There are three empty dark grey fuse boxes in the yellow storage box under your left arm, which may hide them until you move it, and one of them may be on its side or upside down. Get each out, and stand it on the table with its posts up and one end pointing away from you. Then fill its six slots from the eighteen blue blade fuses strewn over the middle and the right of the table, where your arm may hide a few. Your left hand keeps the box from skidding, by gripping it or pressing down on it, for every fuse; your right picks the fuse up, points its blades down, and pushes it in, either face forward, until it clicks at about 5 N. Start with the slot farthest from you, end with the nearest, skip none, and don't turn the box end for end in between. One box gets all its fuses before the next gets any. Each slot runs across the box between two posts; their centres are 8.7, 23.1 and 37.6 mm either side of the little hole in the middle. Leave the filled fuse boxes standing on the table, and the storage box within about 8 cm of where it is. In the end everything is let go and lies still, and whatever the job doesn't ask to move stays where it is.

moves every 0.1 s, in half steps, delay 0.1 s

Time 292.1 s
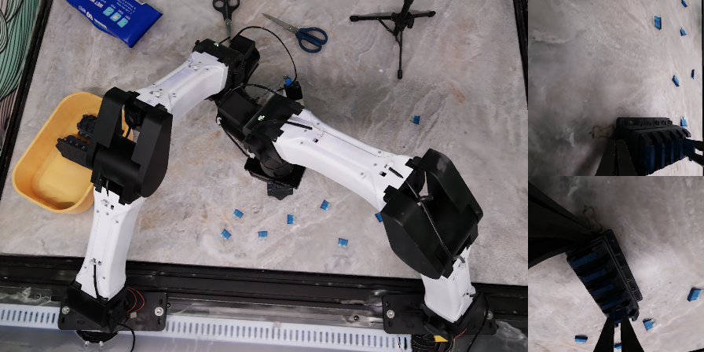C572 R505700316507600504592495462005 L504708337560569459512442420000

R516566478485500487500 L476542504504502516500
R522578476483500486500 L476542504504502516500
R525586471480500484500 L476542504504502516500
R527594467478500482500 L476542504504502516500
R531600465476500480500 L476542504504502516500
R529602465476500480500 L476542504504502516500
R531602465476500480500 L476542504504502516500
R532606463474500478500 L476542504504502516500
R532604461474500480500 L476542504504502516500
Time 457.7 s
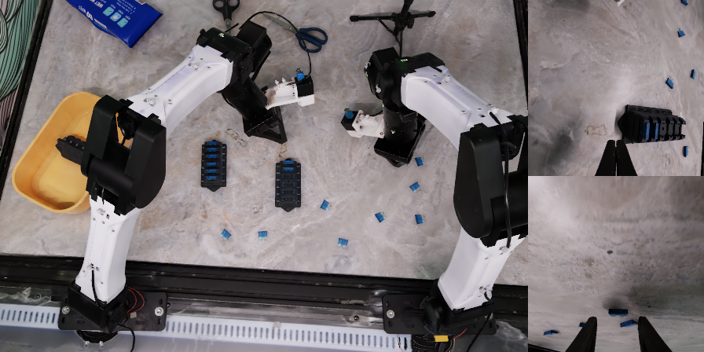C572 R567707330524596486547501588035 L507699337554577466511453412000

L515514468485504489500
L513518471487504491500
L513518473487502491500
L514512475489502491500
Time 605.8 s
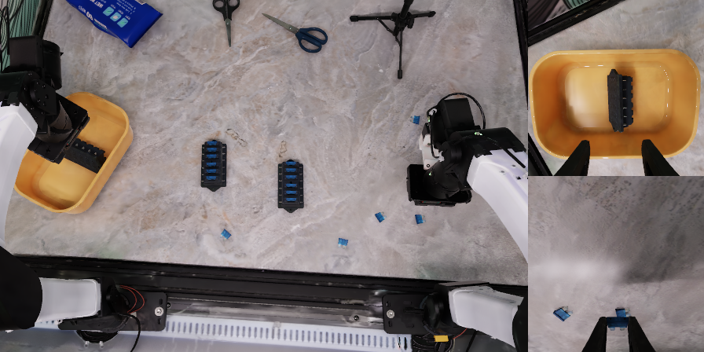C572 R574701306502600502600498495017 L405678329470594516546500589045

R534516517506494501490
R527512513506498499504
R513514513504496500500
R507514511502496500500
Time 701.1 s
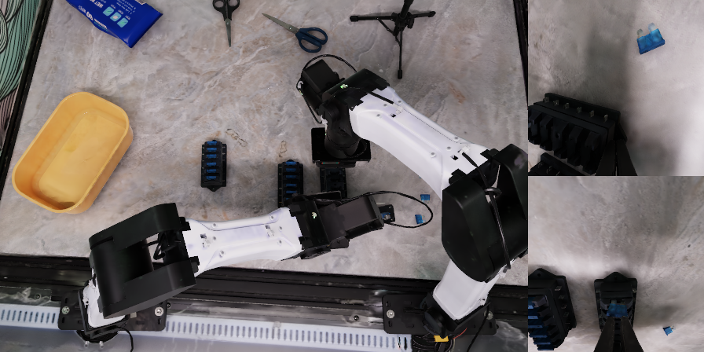C572 R533698323504600498600496500004 L532708303528588538515535408000

R502514500 L461550476488502521500
R504520496496500496500 L459550476488502521500
R509534487489500493500 L461550476488502521500
R512548481485500491500 L461550476488502521500
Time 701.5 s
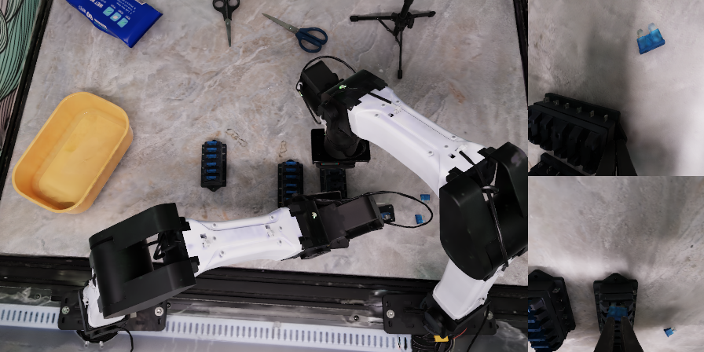C572 R533699323505600497600495500004 L532708303528588538515535408000

R514554477483500490500 L459550476486502521500
R517562472481500490500 L460550478486502521500
R519570466479500488500 L461550476488502521500
R522576462477500486500 L461550476488502521500
R524580461474500484500 L461550476488502521500
R526582457472500485500 L460550478488502521500
R526582457472500485500 L462550478488502521500
R528584455472500483500 L461550476488502521500
R530588453470500483500 L461550476488502521500
R531592449470500483500 L461550476486502521500
R531590449470500483500 L461550476486502521500
R531590449470500483500 L461550476488502521500
R531590449470500483500 L461550476488502521500
R531590449470500483500 L461550476488502521500
R531590449470500483500 L460550478488502521500
R531590449470500483500 L460550478488502521500
R531588449470500483500 L459550476488502521500
R531588449470500483500 L461550476488502521500
R531588449470500483500 L461550476488502521500
R533594447468500481500 L461550476486502521500
R534598442466500481500 L461550476486502521500
R536600442466500479500 L461550476488502521500
R536598442466500479500 L461550476488502521500
R536598442466500481500 L461550476488502521500
R536598442466500481500 L460550478488502521500
R500500500500500500500 L459550476488502521500
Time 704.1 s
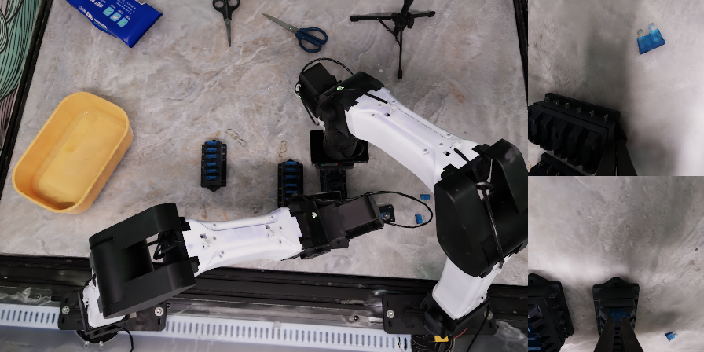C572 R533701323506600497600494501004 L532708303528588538515535408000

R500500500500500500500 L461550476488502521500
R502502498 L461550476488502521500
R502504498 L461550476486502521500
R502504496 L461550476486502521500
R500490500500500502500 L461550476488502521500
R500478502504500504500 L459550476488502521500
R510454497504502504500 L461550476488502521500
R517432492502506504500 L460550478488502521500
R529428485500516504500 L472526483491500513500
R531432485496528504500 L485502489496500504500
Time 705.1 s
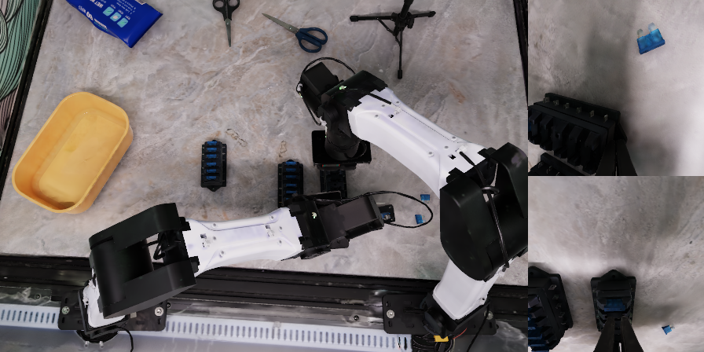C572 R534698321506600496600494500004 L532708303528588538515535408000

R537450490496542504500 L498480496500500498500
R536464498495550507500 L508458501503500490500
R537472506497556508500 L504450496505500487500
R537476512499558508500 L501442490504500483500
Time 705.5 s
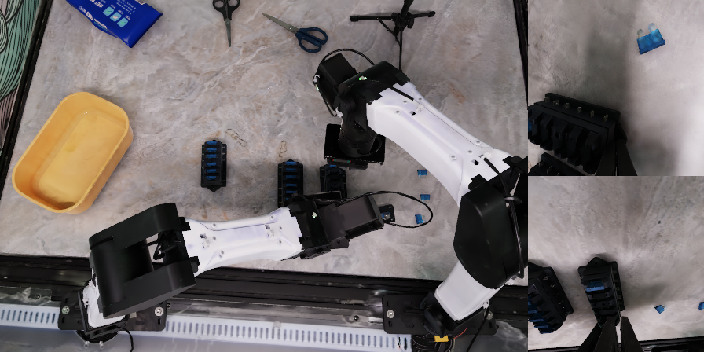C572 R539693320503600492598495483004 L532707303528588538515535408000

R544478520501560510505 L496424484506500479500
R549482523501558510505 L496412480506500475500
R553488527499558510508 L493412489496500476500
R553490533501558510506 L492418499486500477500
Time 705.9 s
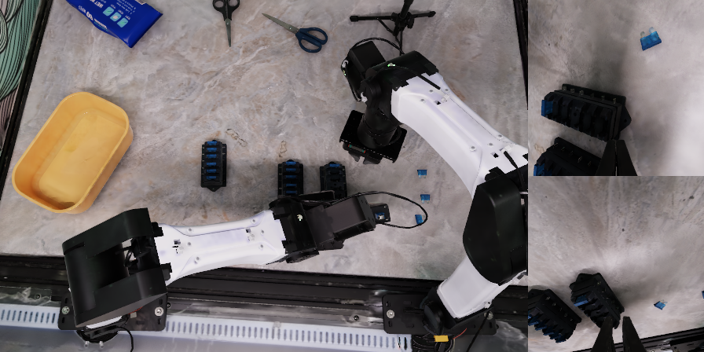C572 R546693323498599490589498455009 L529700301533585540517536408000

R554494539501558510510 L486438517468500479500
R557500545501558508507 L473456531454502482500
R557504549499556508510 L474464541446506483500
R558510555499556508507 L483462536444510479500
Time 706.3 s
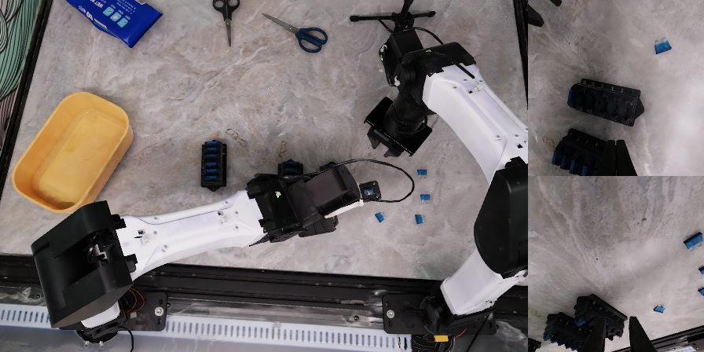C572 R555693328492599490573499431021 L525694307539587530523523405000

R556512559501556508510 L493464527441516476500
R558510561501556508506 L494478523440518478500
R556510561501556508507 L498498522436520482500
R556512561501558508500 L506504521436520482500
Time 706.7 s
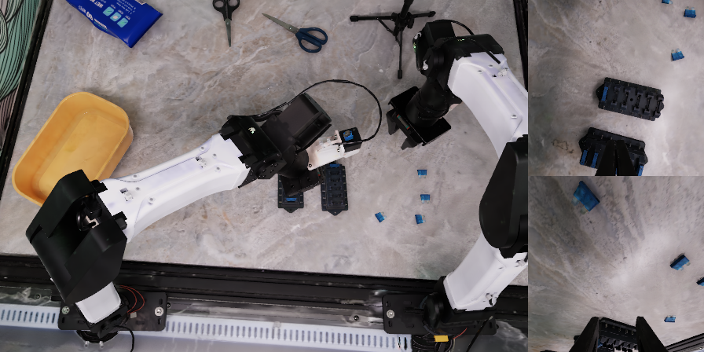C572 R565696335486599491551499414032 L521690320548587509524497403000

R552514555501556508500 L524506524436520480500
R549516551501556508500 L537508525438518480500
R534508541503542506500 L533500505450516483500
R532510539503542506500 L530504495452514485500
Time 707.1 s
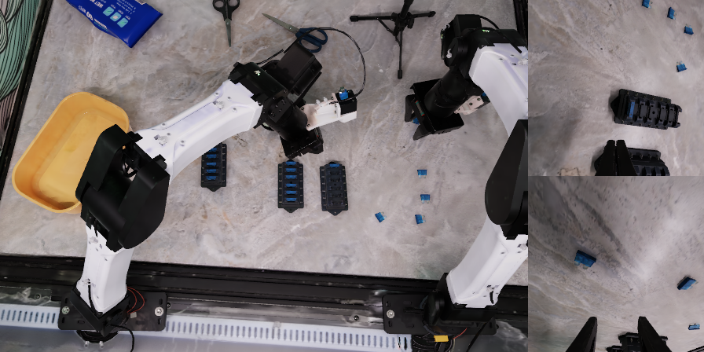C572 R573700342481598493526499403034 L525695332554583485519471406000

R530510539503542506500 L527500491454512486500
R528508537503538506500 L528496495460510486500
R530512535501542506500 L519508484467506489500
R527512531501542506500 L509510469473504493500
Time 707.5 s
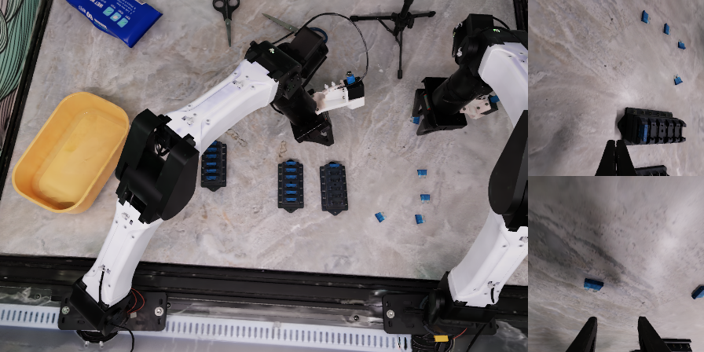C572 R576703345478597496508498400034 L530699336557577471514456411000

R523512530503538506500 L513504471479504492500
R521512528502538504500 L515506472483504492500
R516512523500536504500 L514510475485504493500
R516516517498534504500 L514512475487502493500
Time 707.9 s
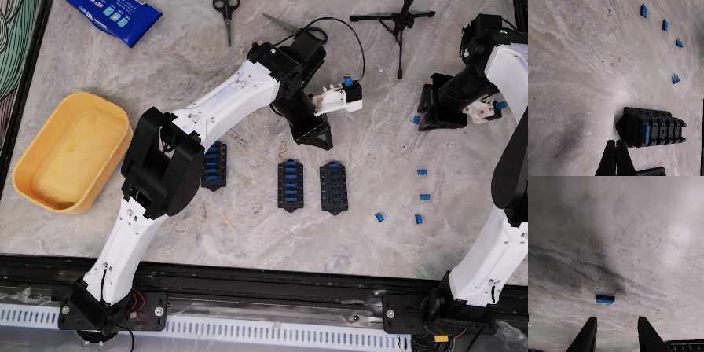C572 R579704349476597501491499400034 L530701334557575467513451414000

R513516511498528504500 L512508475487502493500
R513516507496524504500 L513508473489502495500
R513514505498522504500 L515502472489502493500
R510512503498518502500 L515500472489502493500
